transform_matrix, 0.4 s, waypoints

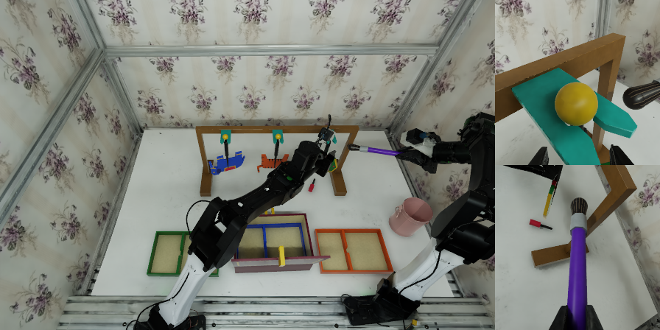R 366 -419 265, 55 54 -63, 83 -42 36, 15. L 442 -219 220, 65 -72 -23, -74 -67 -1, 46. Camera -109 95 891, 61 -6 -79, -10 -99 0
right matrix: 0.073 0.832 0.550 0.366 0.725 -0.423 0.544 -0.419 0.685 0.360 -0.634 0.265; gripper: 0.015
left matrix: 0.150 -0.741 0.655 0.442 -0.173 -0.672 -0.720 -0.219 0.973 -0.005 -0.229 0.220; gripper: 0.046

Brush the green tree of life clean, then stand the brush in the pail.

right matrix: 0.072 0.832 0.550 0.366 0.725 -0.422 0.544 -0.419 0.684 0.360 -0.634 0.265; gripper: 0.000
left matrix: 0.149 -0.741 0.655 0.442 -0.172 -0.672 -0.721 -0.220 0.974 -0.005 -0.228 0.220; gripper: 0.000
